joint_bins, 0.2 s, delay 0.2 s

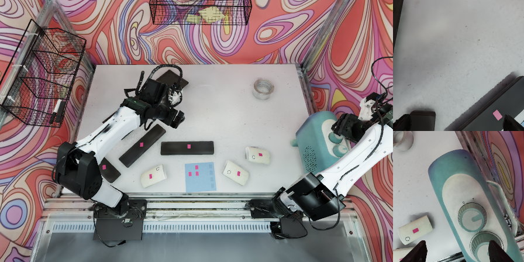R joints -52 75 95 -89 -18 -22, 193 -465 298, 45 -6 -89, -41 -90 -15, 60. L joints -28 89 70 -38 8 7, 343 97 167, 42 -38 -82, -60 -80 6, 86. Camera -142 -2 945, 46 1 -89, 0 -100 -1

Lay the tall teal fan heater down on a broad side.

123 126 118 134 125 117 166 128 128 129 127 128 128 238
